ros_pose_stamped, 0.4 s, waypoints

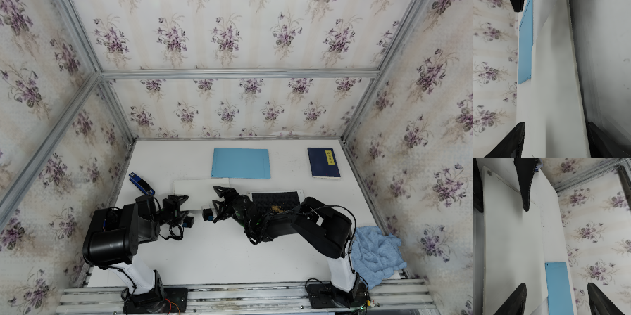R 338 113 103, 71 66 -23, 41 -13 90, 60. L 337 241 36, 66 -61 -43, -50 6 -86, 59. Camera -129 56 882, 65 -3 -76, -3 -100 2
right_pose: {position: {x: 0.3385, y: 0.1127, z: 0.1033}, orientation: {x: 0.445, y: 0.647, z: 0.604, w: 0.137}}
right_gripper: {position: 0.0597}
left_pose: {position: {x: 0.3365, y: 0.2415, z: 0.0357}, orientation: {x: -0.452, y: 0.714, z: -0.517, w: 0.138}}
left_gripper: {position: 0.0587}

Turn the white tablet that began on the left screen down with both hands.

right_pose: {position: {x: 0.3333, y: 0.1038, z: 0.0756}, orientation: {x: 0.462, y: 0.660, z: 0.576, w: 0.140}}
right_gripper: {position: 0.0605}
left_pose: {position: {x: 0.3347, y: 0.2455, z: 0.0348}, orientation: {x: -0.455, y: 0.703, z: -0.531, w: 0.128}}
left_gripper: {position: 0.0596}
